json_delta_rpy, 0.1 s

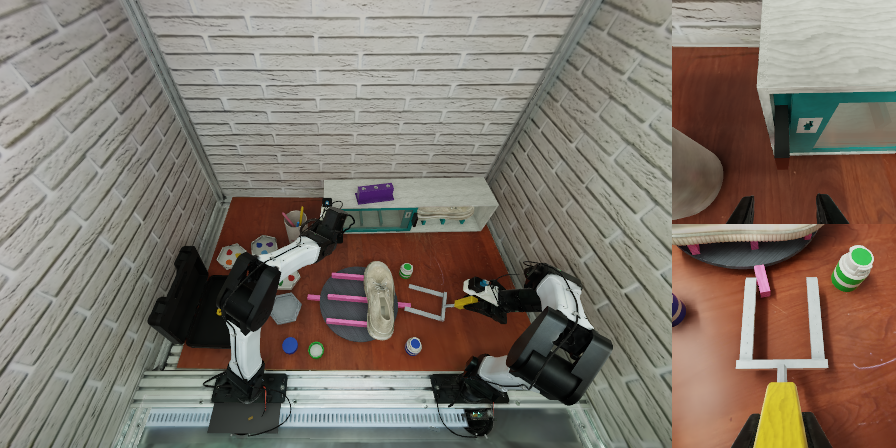R 201 -324 117, 26 61 -75, 95 -31 8, 22. L 475 96 127, 80 2 -60, 2 -100 -1, 37. Camera -117 65 879, 63 0 -78, 0 -100 0

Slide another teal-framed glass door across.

{"right": {"position": {"x": 0.0, "y": -0.3, "z": -0.4}, "rotation": {"roll": 0.3, "pitch": 0.0, "yaw": -0.1}, "grip": 0.00}, "left": {"position": {"x": 0.1, "y": -0.1, "z": -0.5}}}
